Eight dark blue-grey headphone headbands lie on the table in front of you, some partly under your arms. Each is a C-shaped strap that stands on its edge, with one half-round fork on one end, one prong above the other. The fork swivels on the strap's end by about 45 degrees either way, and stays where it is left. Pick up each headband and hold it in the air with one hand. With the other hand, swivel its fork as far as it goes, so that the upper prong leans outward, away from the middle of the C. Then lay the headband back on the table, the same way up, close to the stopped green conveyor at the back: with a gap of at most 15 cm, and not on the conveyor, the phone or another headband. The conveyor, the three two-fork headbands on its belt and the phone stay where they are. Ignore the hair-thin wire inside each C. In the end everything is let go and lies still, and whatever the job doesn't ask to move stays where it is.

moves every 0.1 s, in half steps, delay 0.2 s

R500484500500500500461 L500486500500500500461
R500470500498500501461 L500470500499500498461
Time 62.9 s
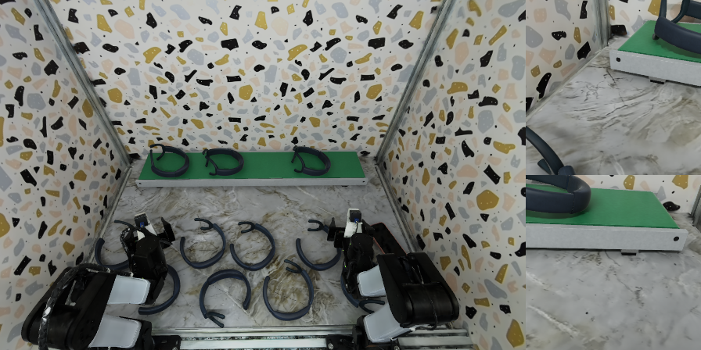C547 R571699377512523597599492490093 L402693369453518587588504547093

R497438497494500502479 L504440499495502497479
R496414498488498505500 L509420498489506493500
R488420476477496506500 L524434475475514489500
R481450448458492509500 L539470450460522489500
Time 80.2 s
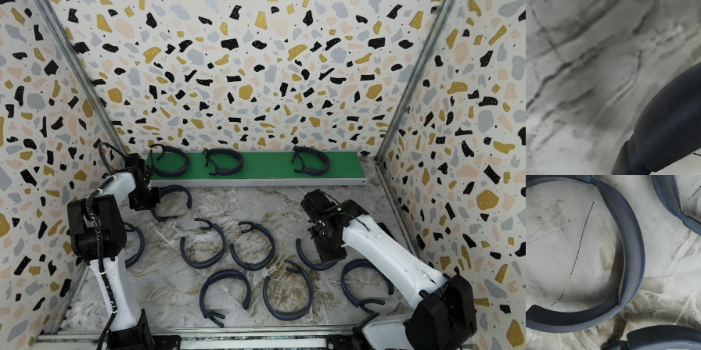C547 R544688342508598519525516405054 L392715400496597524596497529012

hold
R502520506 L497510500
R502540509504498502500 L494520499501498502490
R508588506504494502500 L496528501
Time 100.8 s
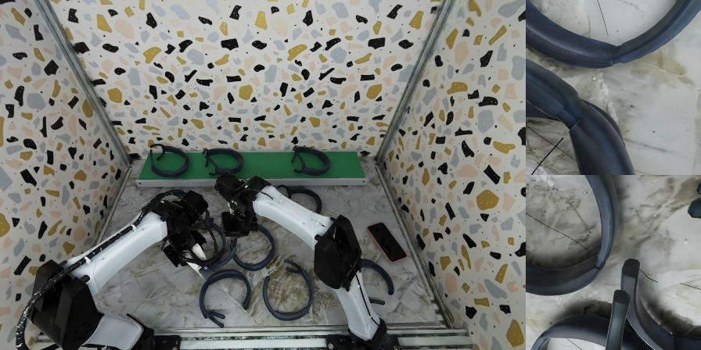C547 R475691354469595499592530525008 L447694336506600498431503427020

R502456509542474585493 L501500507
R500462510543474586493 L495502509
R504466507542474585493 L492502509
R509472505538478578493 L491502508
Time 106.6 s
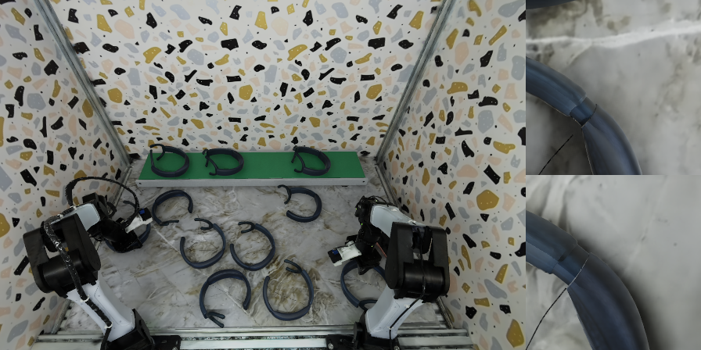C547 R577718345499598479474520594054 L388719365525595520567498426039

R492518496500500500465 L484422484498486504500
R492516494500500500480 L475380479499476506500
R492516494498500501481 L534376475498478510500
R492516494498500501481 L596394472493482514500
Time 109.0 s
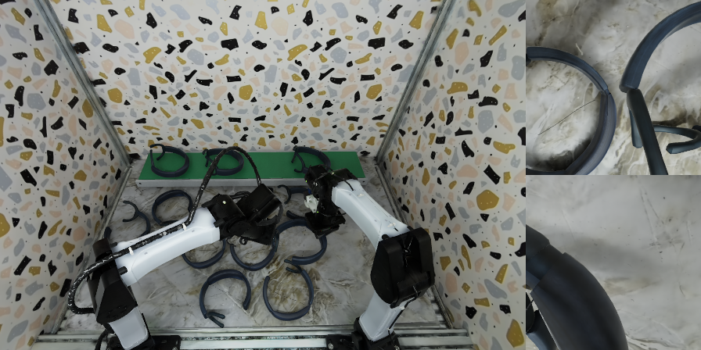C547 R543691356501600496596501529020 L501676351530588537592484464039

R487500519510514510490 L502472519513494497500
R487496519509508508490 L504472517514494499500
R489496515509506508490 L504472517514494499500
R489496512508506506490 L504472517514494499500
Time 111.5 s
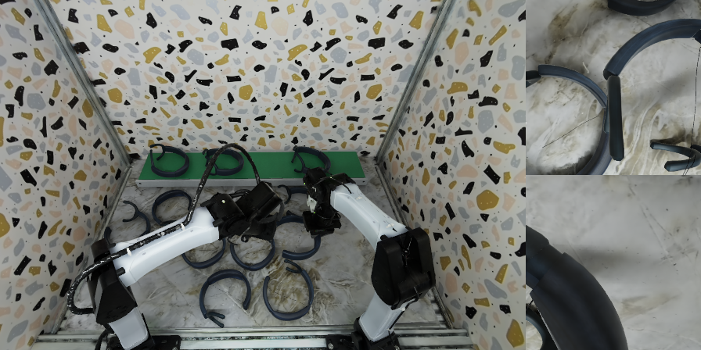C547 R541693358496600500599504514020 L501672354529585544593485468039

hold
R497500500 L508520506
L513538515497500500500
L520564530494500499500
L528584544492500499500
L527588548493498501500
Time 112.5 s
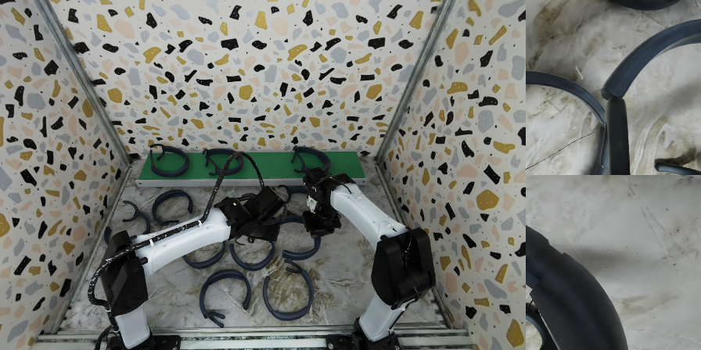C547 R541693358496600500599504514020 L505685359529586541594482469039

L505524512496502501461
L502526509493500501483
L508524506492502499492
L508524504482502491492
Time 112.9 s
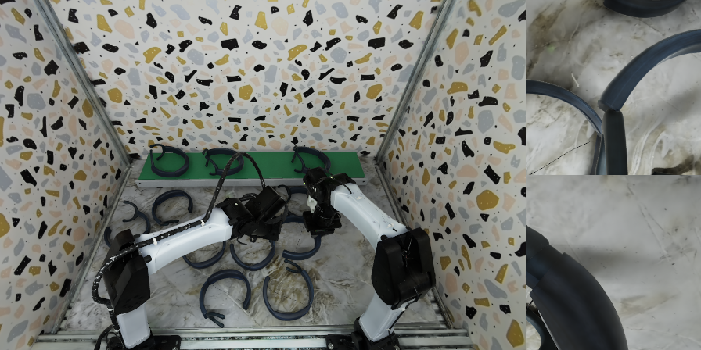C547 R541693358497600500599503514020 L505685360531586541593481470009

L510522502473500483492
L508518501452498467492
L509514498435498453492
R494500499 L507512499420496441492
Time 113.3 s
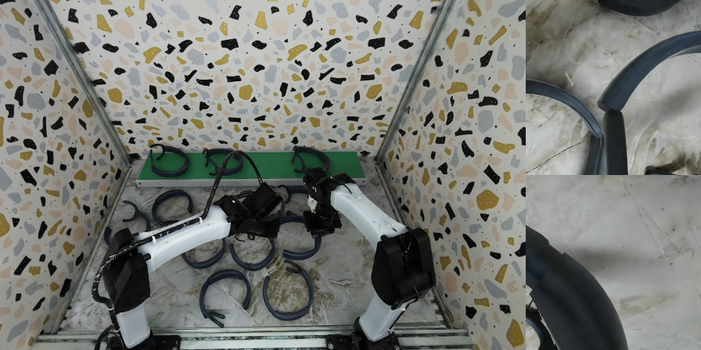C547 R542693358497600500599503513020 L505685361536586536592474471009

R494500499 L506512501415496438492
R496500498 L504516505415496438492
R496500498 L501522507416496439492
R496500498 L502526506432496452492
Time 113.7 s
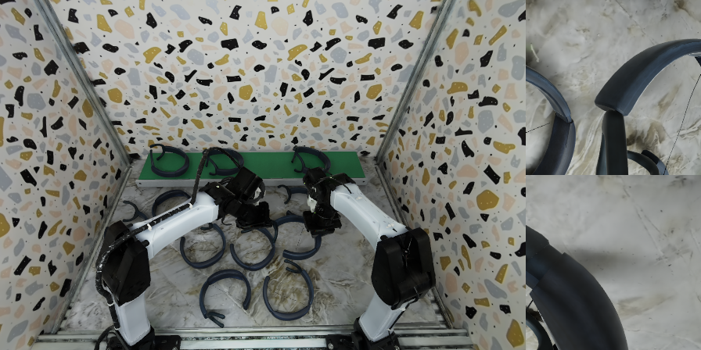C547 R542693358498600500599502514020 L503685363558581511581443490009

R496500498 L502528506448498465492
R497500497 L504528502464498478492
R496500498 L501526502469496484492
R493500504 L497524505473496489540
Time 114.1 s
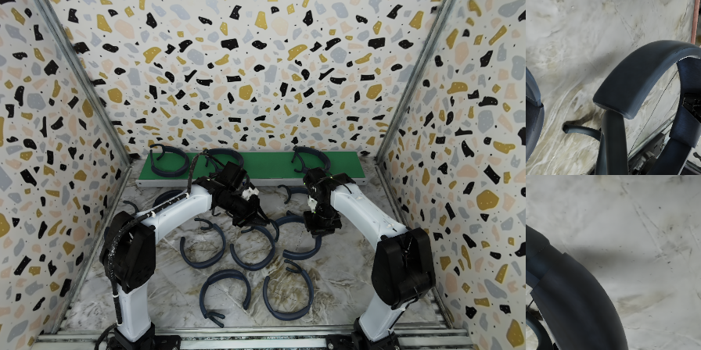C547 R542693357498600499599502512020 L503686365574567493567426508009

R493500504503494503490 L495524507477496491540
R497500503 L492520506479498494529
R508500501501500494490 L492510499485500494500
R512502498501502492490 L485502497487500497500
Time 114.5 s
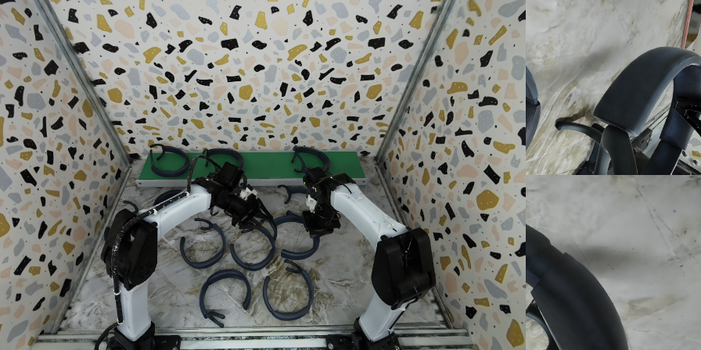C547 R540693358494600500599506514020 L502687366577563491564424515047

R512502498498504491490 L477496498489496499500
R527502511498520491490 L447476505489484512500
R542500522498536491490 L420454509489470522500
R567496541495568491490 L434466495490464557500
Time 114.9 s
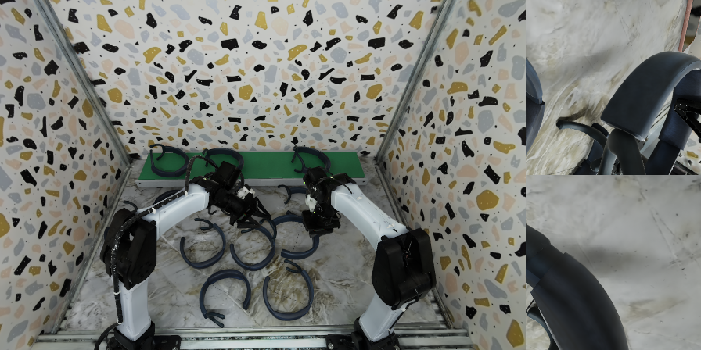C547 R540693358494600500599506515020 L500687367577563491563425518048

R587494558495596491490 L463486481492464587500
R600500568494618489490 L496516464498470608506
R596506563491626489490 L511552447500474619506
R590506558490630490490 L500580450510472622500
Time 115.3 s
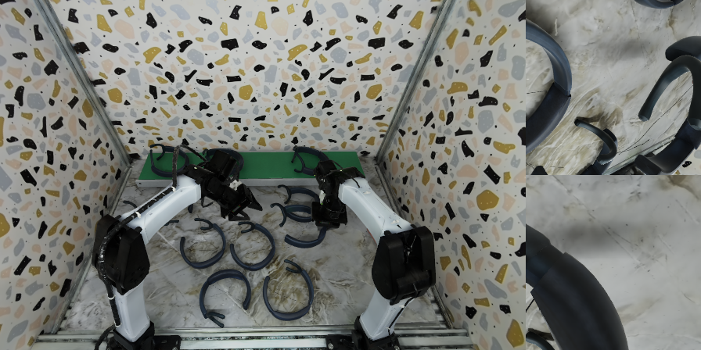C547 R548691364496600503599505485020 L494677368562578503575439526049

R587504555491632489490 L488582461524472620500
R587504552492634491490 L485568463538480606500
R589506551492634491490 L490550466549488594500
R590506550494636489490 L487538475540494571500
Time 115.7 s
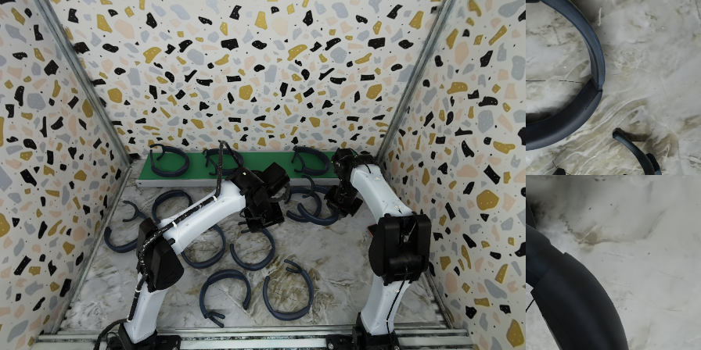C547 R561690375499600503572502430020 L505684359518597515594479526053

R592508551494636489490 L483532486532496554500
R599510553495636488490 L473524499519494536500
R603512555498634488490 L466516510512492527500
R598554549497622490490 L471514509507494521500
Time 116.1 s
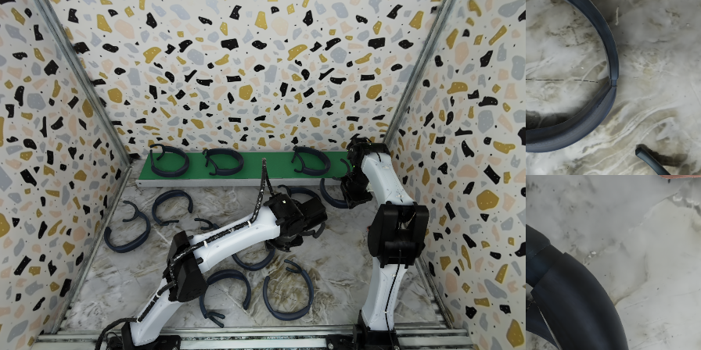C547 R573688387502600503516503401020 L510688351492594533598500522053

R587596540494610489490 L475516505502496519500
R558624517486574493490 L477516501500498518500
R536634512488542495490 L479518499500498518500
R523610502491522495490 L479518499498498517500
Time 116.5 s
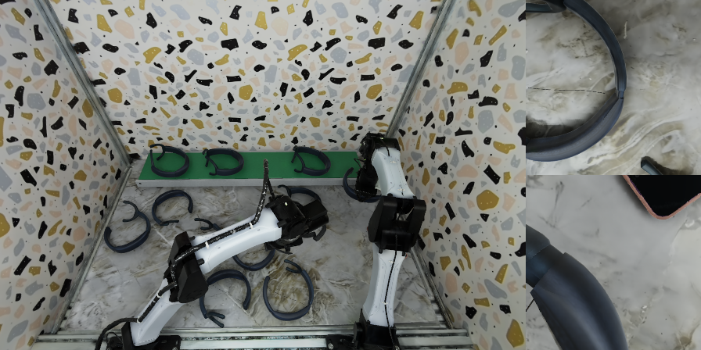C547 R586694396506600502461504408020 L509688352490593536597502524053

R518588503495514494490 L482518500500498516500
R521560506498510494490 L482518500500498516500
R520546502498508494490 L484516500500498516500
R519536498495508494490 L484516500499498514500
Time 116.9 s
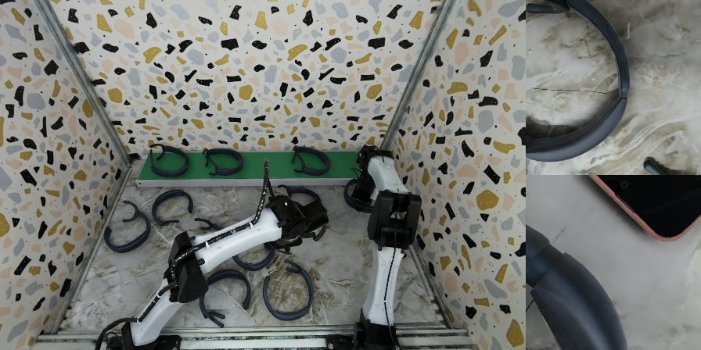C547 R587707396506600498451501413020 L509688352489592536597503524053

R518532493493508495490 L486516501499498514500
R518528493493506495490 L487514500499500511500
R518528490491506495490 L492506499499500506500
R517528489491506495490 L494498499
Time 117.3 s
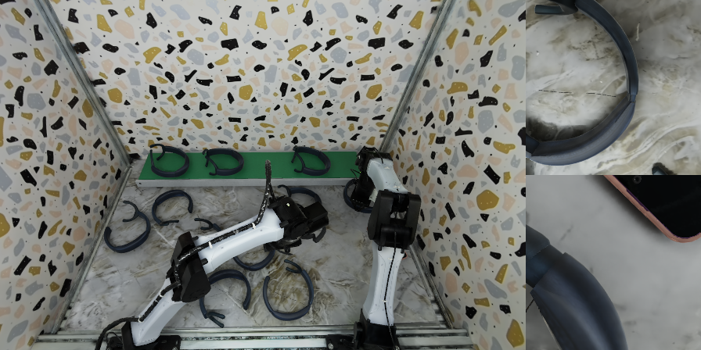C547 R587709398506600500451503413020 L508690352484592536597507525053

R517526489491506495490
R512518490492504496490
R508510494
R502502496
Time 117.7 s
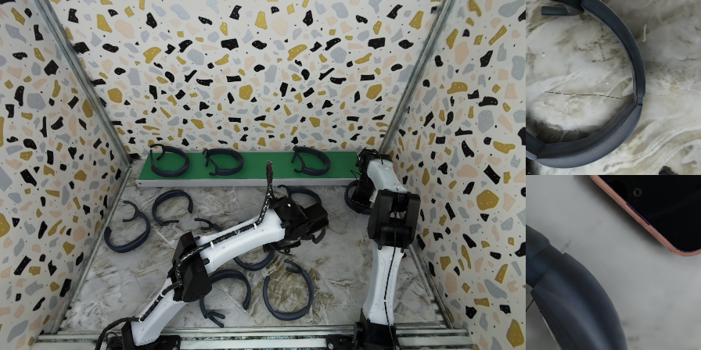C547 R589712397507600498449502414020 L507690353482592536596509525053

hold
R497496497
R499498498
R497498500
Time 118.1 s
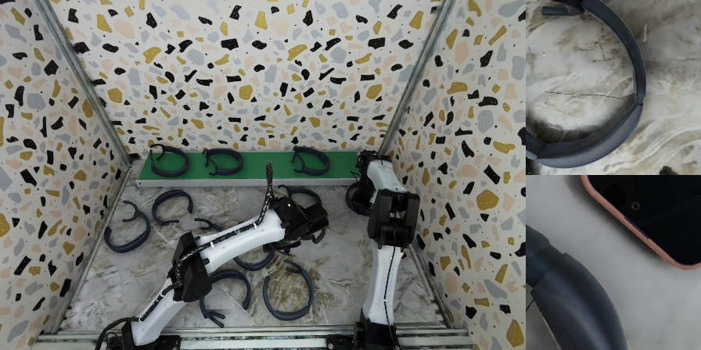C547 R589713397508600496448501414020 L507690352482592536596509525053

hold
L503496500
R500498503 L503496500
R500498503 L503496500
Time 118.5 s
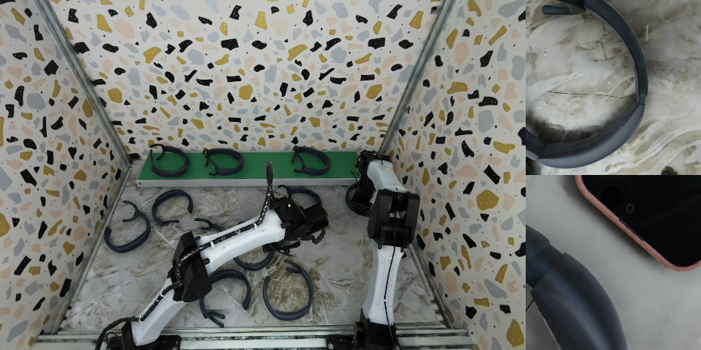C547 R589713396508600495448500414020 L506691352482592536596509525053

R498498504 L503496500
R498498504 L503496500
L503496500
L501496502
L503496500
L503496500
L503496500
L501496502
R502500499 L506516511
R504500499 L512536518502504499500
L515582540502506499500
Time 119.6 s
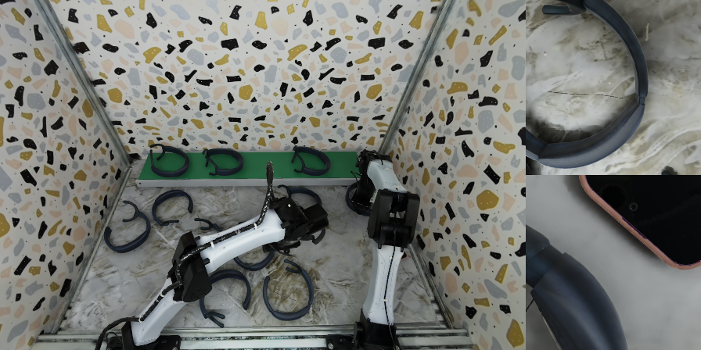C547 R589713396508600496448501414020 L507691352482592536596509525053

L514624561500508500500
R503510500 L506636570
R503520500 L503634570502502499500
R503528500 L504618551
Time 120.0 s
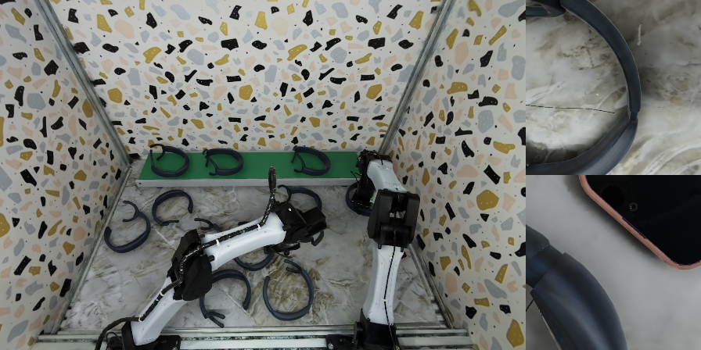C547 R589713396508600496448501414020 L507700356483592536597509523053

R503536497 L504602536498500501500
R503534497 L501574523
R502528499 L497556515
R503520500503502500521 L493550511498498504460
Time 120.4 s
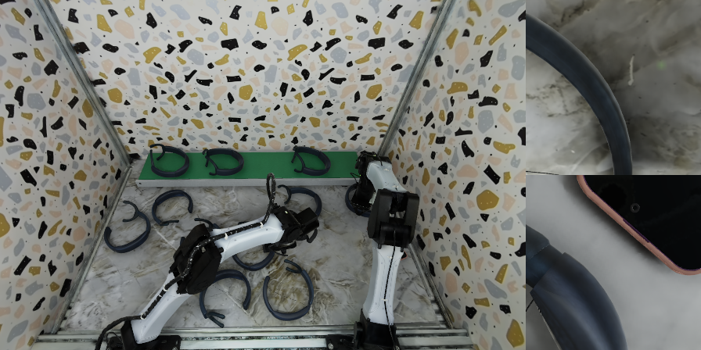C547 R589715396508600495448500414020 L507713364484591537597507523053

R503514500503502500521 L491548508497500505460
R503508497500502500518 L489548506495500507465
R503498497 L487548506494500508486
R502490496 L490544503495500507495
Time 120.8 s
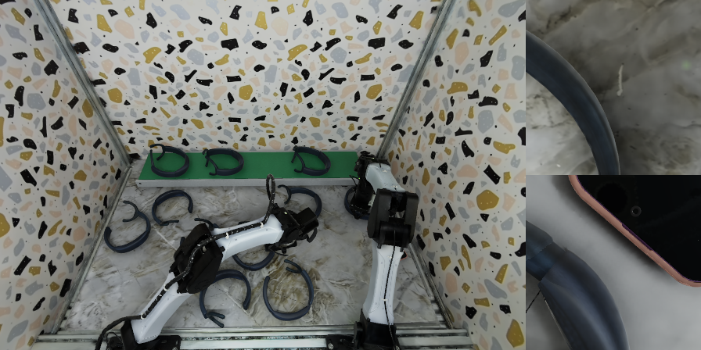C547 R589717396508600496448500414040 L508714365486591539597505524011

R501480494 L488544502494500508495
R496448498498494501500 L488542502494500508495
R492420499500490503500 L488542502494500508495
R460396486502466509500 L487528500494502508495
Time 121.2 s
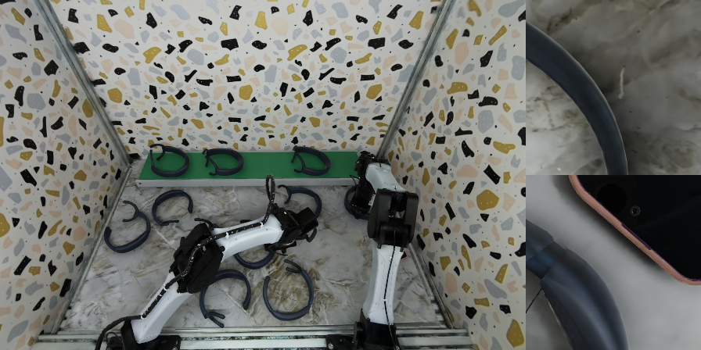C547 R589716396508600495448500414040 L508715365486591539597505524006

R425396463501442514500 L489516499492504509495
R396404440500418518500 L492488496486526511495
R375400437507404521500 L495460494480550514495
R377408436509396521500 L498456494477582516495
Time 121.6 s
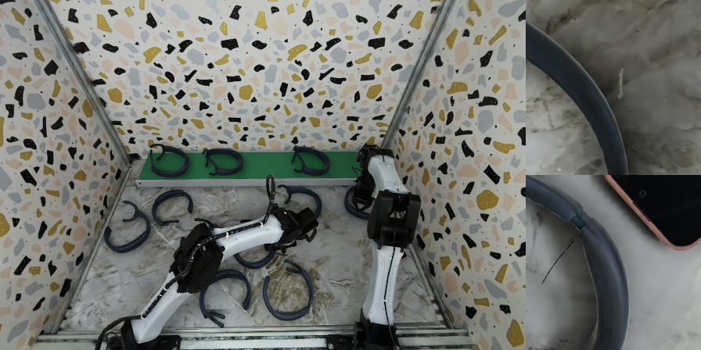C547 R586705396506600497461500408040 L508714365486591538597506522006

R385422439511394522500 L499454493476608518495
R395432442512394521500 L498454488479624515495
R396436443512394521500 L499454486482632512495
R395436442514394520500 L503458485489636509495
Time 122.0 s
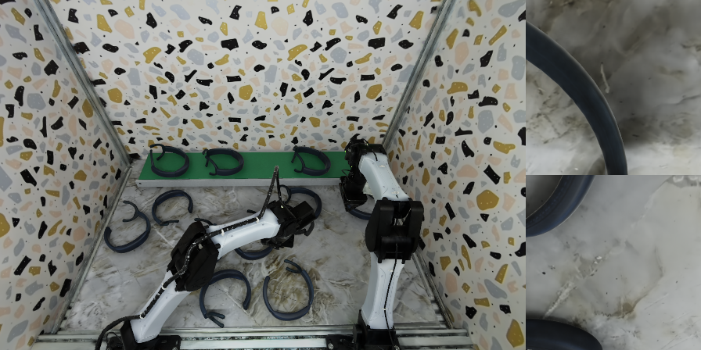C547 R569691387498600502509502400040 L507711365491594532598515485006

R393432443517392520500 L507462486494638505495
R392434441518394519500 L510466487500640503495
R391432440518394519500 L512466490506640501495
R389434441517400517500 L514464491512638498495
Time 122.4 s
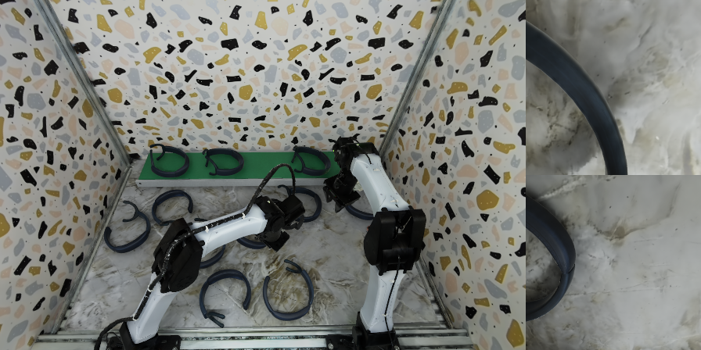C547 R554683379489599504556509417040 L505707362502597525569517429006

R389432441517406517500 L514462491516638494495
R411438455514428517500 L514460491519632492495
R431446464511448514500 L514456491522626489495
R461462475509470511500 L515460496521596488495
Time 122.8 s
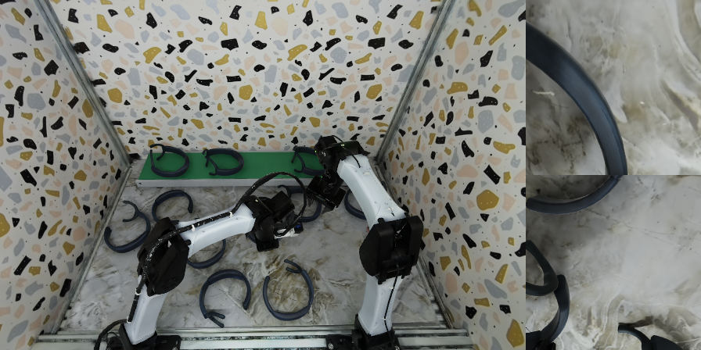C547 R539676372483599501587516453040 L503705359513597520512518402006

R477474485508484509500 L516464497517570486495
R485482491506492508500 L518472500513542487495
R485482491506494508500 L518476503508524488495
R485480491506494508500 L518478503505514488495
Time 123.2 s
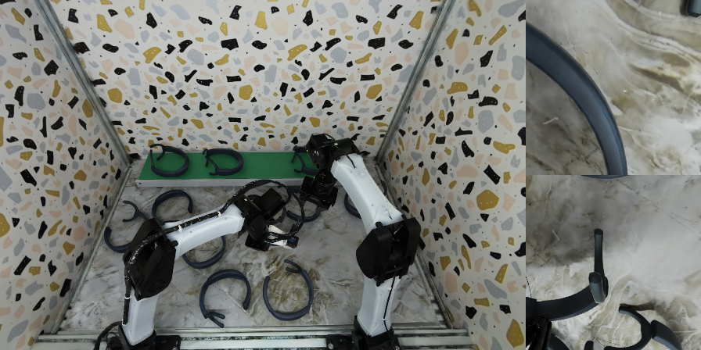C547 R534673369481598500592518466040 L502702358522596518469524408006

R485482491506494508500 L517480504504508486495
R486482493506494508500 L517480504504506486495
R488482495506496508500 L515480503503504487495
R490486498505496506500 L514478504503502487495
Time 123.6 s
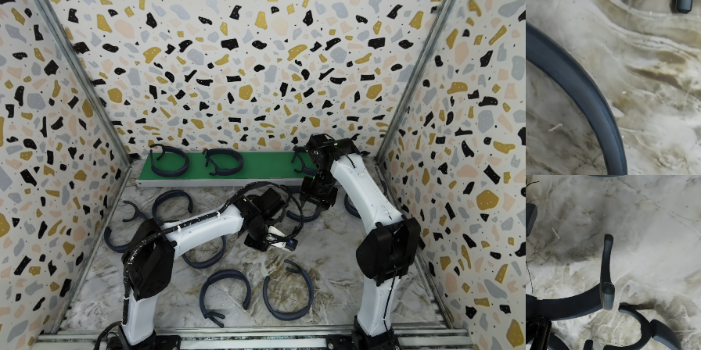C547 R533672369481598500593518467040 L503702358523596517463525411006

R494494499504498505500 L511484504502500490495
R496500501 L507492502
R498504501
R498504501 L499504498
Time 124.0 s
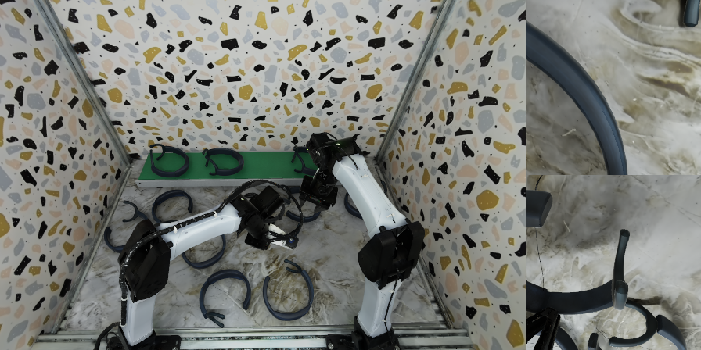C547 R532670368478598502593521469040 L504699358529594519463529412006

R500504500 L499504498
hold
hold
hold
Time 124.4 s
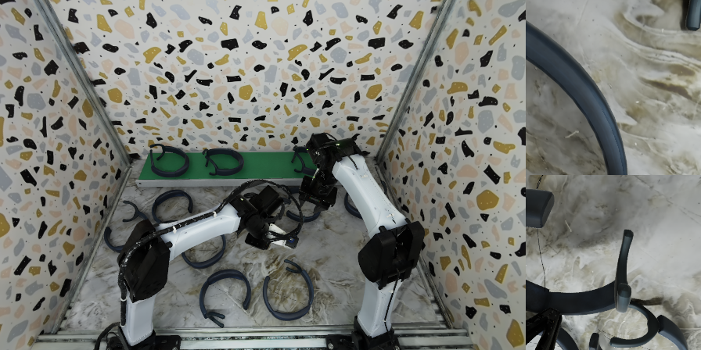C547 R532670368478597502593522469040 L505699358530594519463529412006

hold
R497516503503502500500 L497502503
R493530504504502502500 L495502504
R491562502512504505500 L495502504
R489584506520508509500 L495502504
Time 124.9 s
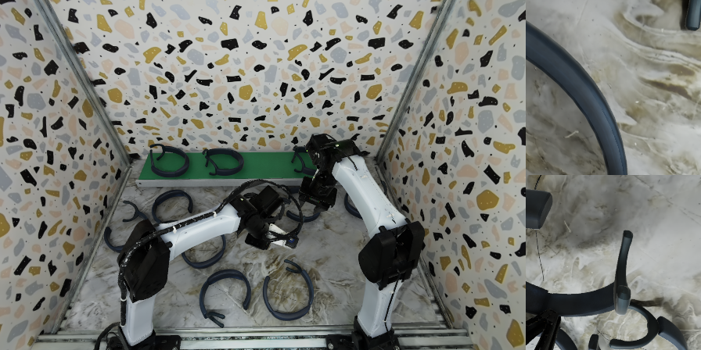C547 R532672367478597501593522469040 L505699358530594519463529412006

R485586513523508509500 L497502503
R477570529525508511500
R474548544522506508500
R479538541515504506500
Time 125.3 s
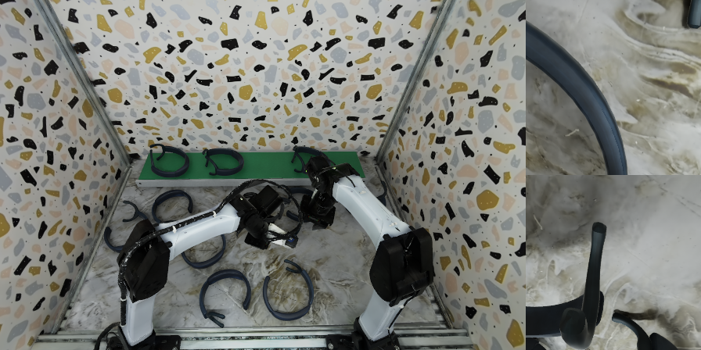C547 R532686362477597503592523469040 L504699358529594519464529411006

R484522534511504504500
R489518525507502502500
R494514515504502502460
R496512511503502500460
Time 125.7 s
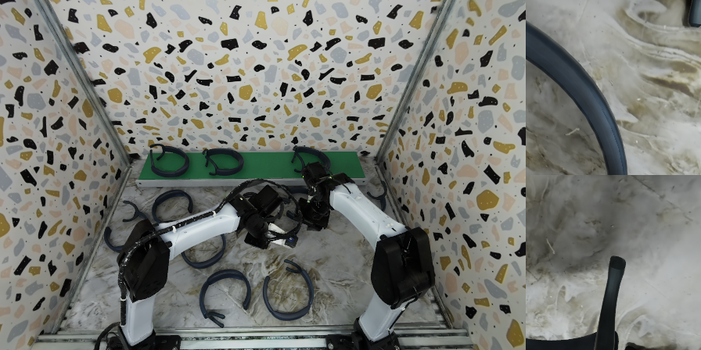C547 R529691366474596511591528471040 L504699359529594519464529411006

R498508507503502503482
R501506507504502502492
R502504509514496507492
R502502509520494512492
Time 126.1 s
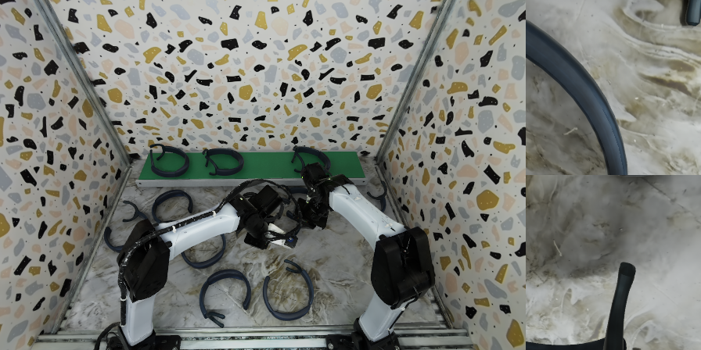C547 R528692366472595511591530472009 L504699358529594518463528411006

R506498508536486522492 L504500502
R505494506550480532492 L505498503
R505494503560474538492 L505498503
R503492503566472542492 L504498505
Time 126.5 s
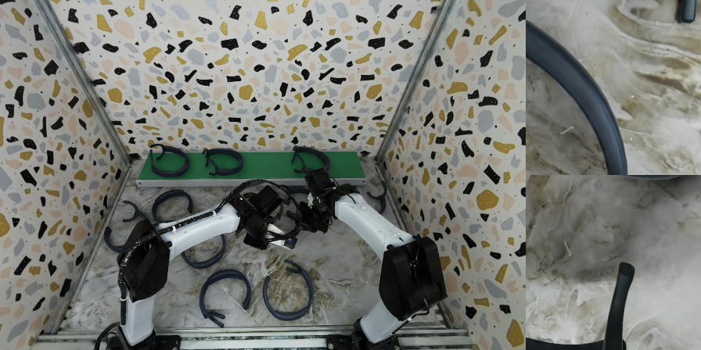C547 R528693365464591521589540479009 L503699358528594518463528411006

R501494504568470545492 L502498509
R500494503571468545492 L500498510
R501496502568470542492 L500498510
R504498499566472539492 L500498510
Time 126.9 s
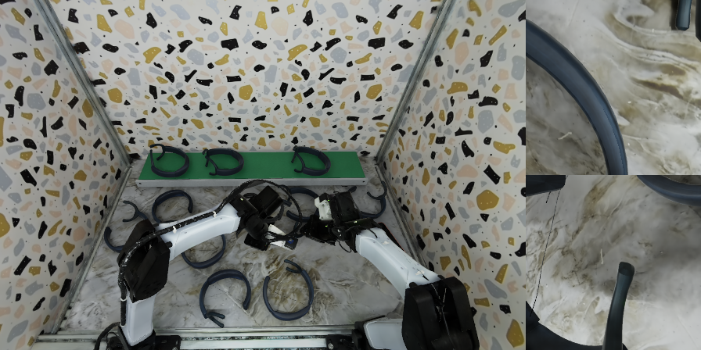C547 R530694362443571542579561505009 L504699357529594516462527411006

R504502502550478529492 L500498510
R504502502537482519492 L499500508
R498498504529484513492 L494502508
R496500501523484509492 L491502505
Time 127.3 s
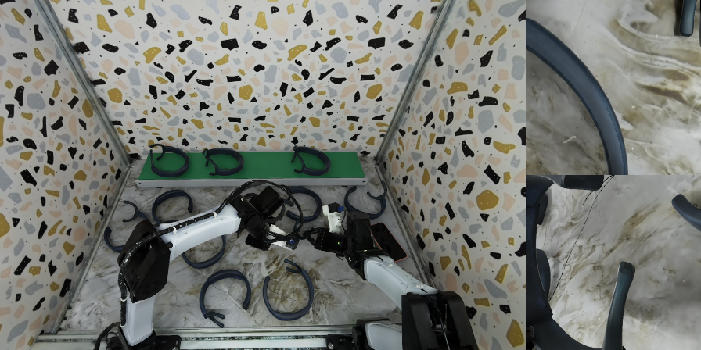C547 R533696361429546553566570527009 L505699357531594518462529412006

R496500498518486506540 L488504502
R495498497513488503540 L488504502
R501494494508490504529 L492504499
R509488498507496502500 L506504482494504502495
